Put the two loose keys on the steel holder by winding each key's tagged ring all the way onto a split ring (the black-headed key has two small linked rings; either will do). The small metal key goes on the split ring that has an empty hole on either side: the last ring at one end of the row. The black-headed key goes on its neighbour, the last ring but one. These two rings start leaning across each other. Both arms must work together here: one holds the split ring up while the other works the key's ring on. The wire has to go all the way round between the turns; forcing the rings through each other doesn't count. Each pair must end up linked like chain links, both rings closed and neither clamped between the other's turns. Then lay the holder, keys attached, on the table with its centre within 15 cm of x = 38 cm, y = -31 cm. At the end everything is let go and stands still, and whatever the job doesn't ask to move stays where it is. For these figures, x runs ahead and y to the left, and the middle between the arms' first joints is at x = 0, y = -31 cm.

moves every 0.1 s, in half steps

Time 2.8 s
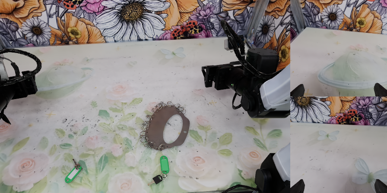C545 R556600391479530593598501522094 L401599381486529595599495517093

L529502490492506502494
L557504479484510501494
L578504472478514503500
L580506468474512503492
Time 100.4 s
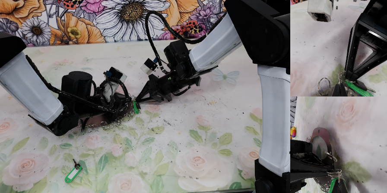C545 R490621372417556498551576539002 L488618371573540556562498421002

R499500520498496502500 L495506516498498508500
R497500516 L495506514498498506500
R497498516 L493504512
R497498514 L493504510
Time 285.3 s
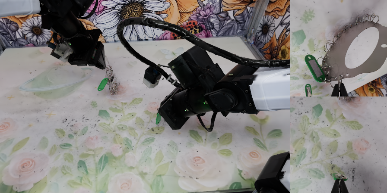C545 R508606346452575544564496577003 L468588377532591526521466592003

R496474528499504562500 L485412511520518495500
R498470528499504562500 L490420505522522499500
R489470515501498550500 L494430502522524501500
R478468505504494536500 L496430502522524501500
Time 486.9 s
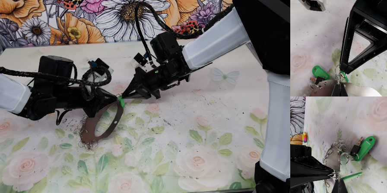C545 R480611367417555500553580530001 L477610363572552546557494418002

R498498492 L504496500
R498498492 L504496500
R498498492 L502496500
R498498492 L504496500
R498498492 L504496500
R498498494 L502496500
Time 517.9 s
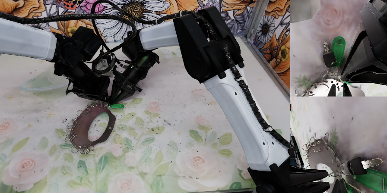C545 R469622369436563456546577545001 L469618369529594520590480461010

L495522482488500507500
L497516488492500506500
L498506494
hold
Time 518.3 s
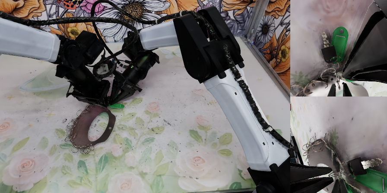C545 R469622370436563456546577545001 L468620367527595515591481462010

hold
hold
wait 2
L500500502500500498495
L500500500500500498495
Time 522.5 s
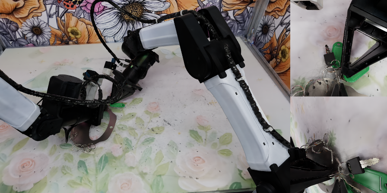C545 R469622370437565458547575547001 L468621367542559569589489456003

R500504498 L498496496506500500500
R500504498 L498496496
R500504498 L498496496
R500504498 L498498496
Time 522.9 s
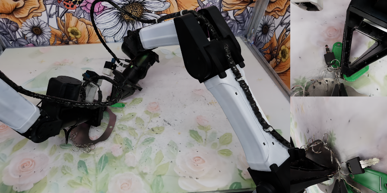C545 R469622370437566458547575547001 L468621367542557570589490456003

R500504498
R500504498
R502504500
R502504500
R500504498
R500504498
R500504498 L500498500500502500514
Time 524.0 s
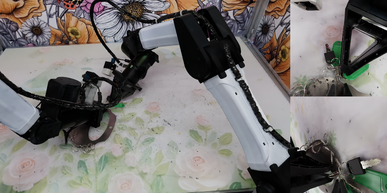C545 R469622370437566458547575547001 L468621366542557571589491455012

hold
hold
hold
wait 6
R500502498 L500498500486498505500
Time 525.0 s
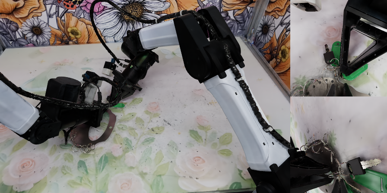C545 R469622370437565458547575547001 L468621366542558570589491455012

R500500500 L500494502473498509500
R502498500496500502500 L500492502463498512500
R502496500 L494502496453498515500
R500494498496502502500 L485524485445498521500
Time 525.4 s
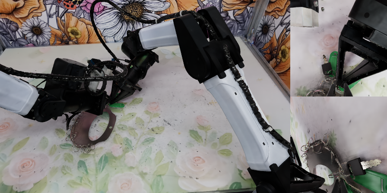C545 R469622370437565458547575546001 L470615369541564565589489455012

R500494498 L481534477439498523500
R500494498 L479534475439496523500
R500494498 L481538475437496523500
R500494498 L480548471435496522500
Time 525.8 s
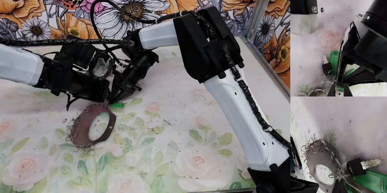C545 R469622370437565458546576546001 L471613372534581547589487457012

R500494498 L478550469435496524500
R500494498 L478546467437496523500
R502494498 L480540471437496523500
R502496498 L478536469451496517500
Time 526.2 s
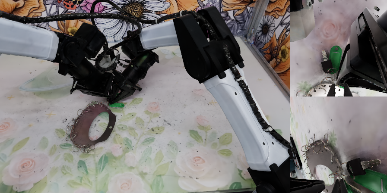C545 R469622370436564458546576545001 L471615373527592527591485461012

R502496498 L478536467463496514500
R500494498 L478534463473496511500
R500496498 L483528475482496507500
R500496500 L489524485486496505500
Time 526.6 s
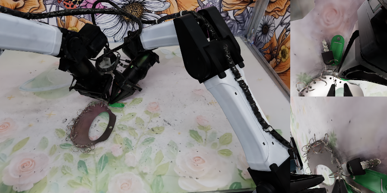C545 R469622370436564458546576545001 L470616370524595518591484462012

R500496500 L491524489490496505500
R500496500 L492520494492496504500
R500496500 L494512496496496502500
R500496500 L496504500
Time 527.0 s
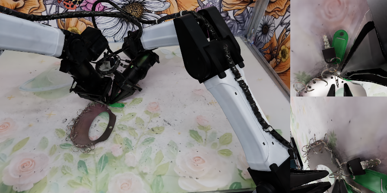C545 R469622370436564458546576545001 L469619368522596515592484464012

R502496500
R502496500
R502496500
R500496500
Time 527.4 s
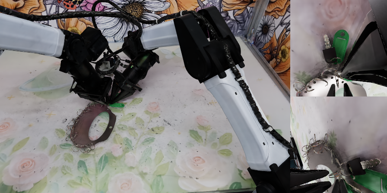C545 R469622370436564458546576545001 L468619368522596515592484465012

R500496500
hold
R502496500
R500496500
hold
hold
R502496502
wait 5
R498496500
R498496500
R498496502
R498496502
R498496502
R496496502
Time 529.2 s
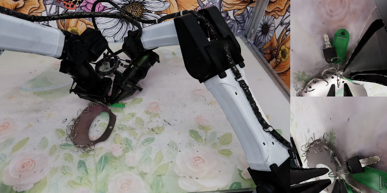C545 R469622370437565458547576545001 L468619368522596515592484465012

R496496502
R496496502
R498498502 L500500502
R498498502 L500502502502500498500
L500504504504500498500
L500506504506500498500
L500502506506500498500
L502496506506500498500
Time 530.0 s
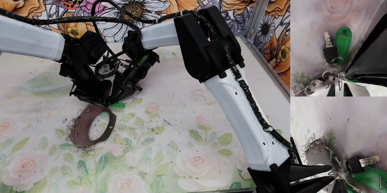C545 R469622370437565458547576545001 L468621368522596515592484465012

L504492508
L504492506
L502492504
L502492504
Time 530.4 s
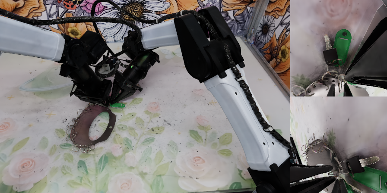C545 R469622370437565458547576545001 L468621368523596516592484465012

L502492502
L502492502
L500494502
L502494502
L502494502
L502492502
L502494502
L502494502
L500496500
hold
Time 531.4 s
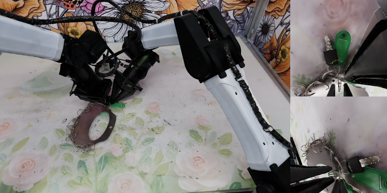C545 R469622370437565458547576545001 L468620369523596517592484465012

hold
hold
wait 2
L500502498498500500495
L500502498498500500495
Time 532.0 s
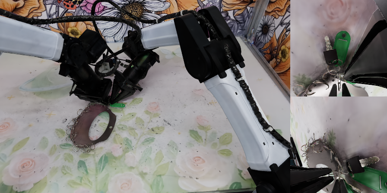C545 R469622370437565458547576545001 L468620369523596517592484465006

L500502498498500500495
hold
hold
hold
hold
L498502500500500500508
hold
hold
hold
L498502500500500500505
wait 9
L500500498510498497500
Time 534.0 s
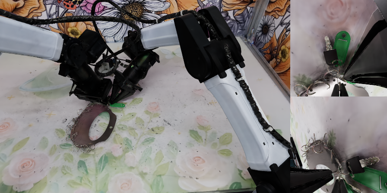C545 R469622370436565458547576545001 L468620369524596517592484464003

L500500498520496493500
L500500498529494490500
L504500502533494490500
R502502502 L506500504535492490500
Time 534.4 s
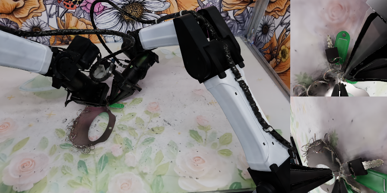C545 R468622370436564458546576546001 L467620368530590532591483463003

R502502504 L506498506537492490500
R502502504 L506500506537490490500
R504502504 L506500506537490490500
R504504504 L504500506537490490500
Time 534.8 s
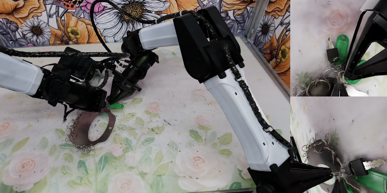C545 R468622370436564457546576546001 L467620367534581549591484463003

R504504504 L506500506537490490500
R504504506502502496500 L506500506537492490500
R504506506 L506500506537492488500
R504506504 L506500506537492488500
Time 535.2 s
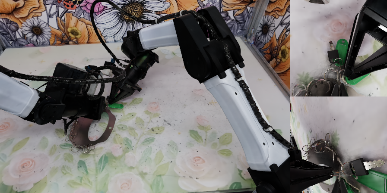C545 R468622370436564457546576546001 L467621367537568563592486462003

R504506504 L506500506537490488500
R504506504 L506498508527492491500
R504504504 L506498508516494495500
R504504502 L506498508508496496500
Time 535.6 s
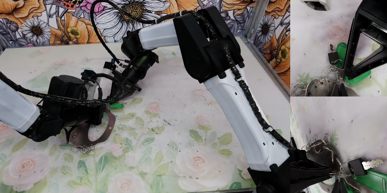C545 R468622370436564458547576545001 L467621367538559572592487462003

R502504502 L506498506506496498500
R502504502 L506498506504496498500
R502502502 L506498506
R502502500 L506498506
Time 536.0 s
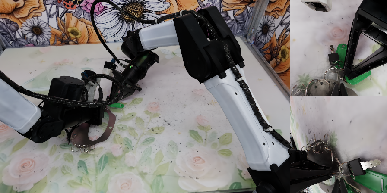C545 R468622370436565458547576545001 L467621367537558573592487463003

L504498504
L504498504
L504498502
L504498502
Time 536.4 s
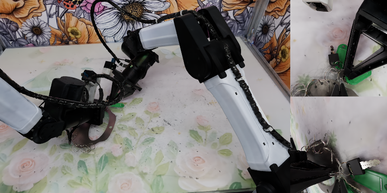C545 R468622371436565458547576546001 L467621368536557574592487464003

L502498502
L502498502
L502498502
L504498502
L502498502
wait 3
L502496500504500498500
L502496500508500498500
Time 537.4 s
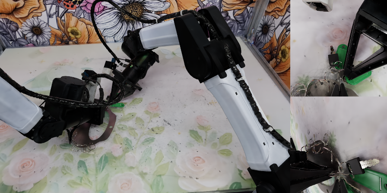C545 R469622371436565459547575546001 L467621368536557574593487464003

L500496500510500497500
L500494500514498495500
R498502496 L498494498510498497500
R498502496 L498494498508498498500
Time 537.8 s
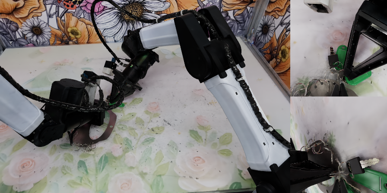C545 R469622371436566459547575546001 L468621368537554576593487464003

R498502496 L498494498506500498500
R498502496 L498494498506500498500
R498502496 L498494498
L498494498
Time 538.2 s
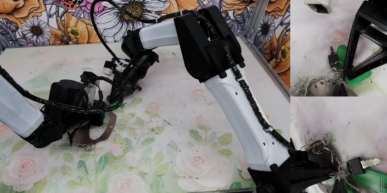C545 R469622371437566459547575547001 L467621368537553576593487464003

L500494500
L500494502
L500494502
L500494502
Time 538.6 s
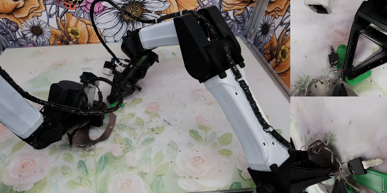C545 R468622371437566459547575546001 L467621368537553577593487464003

L502494502
L502494502
L500496502
L502496502502500500514
L502496502502500498508
hold
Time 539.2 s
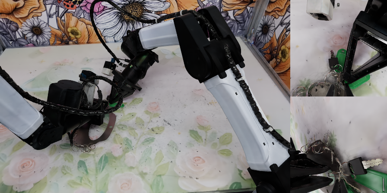C545 R468622371437565459547575546001 L468619369537549579593487464012

L500508496
L498514494494500504500
L498514494494500504500
L498514494494500504500
L496512494494500504500
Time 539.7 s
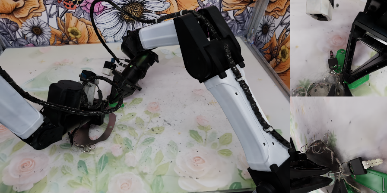C545 R468622371437565459547575546001 L468619368537550578593488464011

L498510496
L498506498
hold
hold
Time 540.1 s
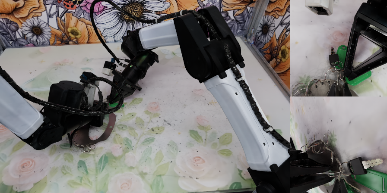C545 R468622371437565459547575546001 L467620368536552577593488464011

L502496502
L502496502
L502496502
L502496502
L502496502
L502496502
L502496502
L502496502
R500500500 L500494502486502503500
R500498500498500500500 L500494500471504508500
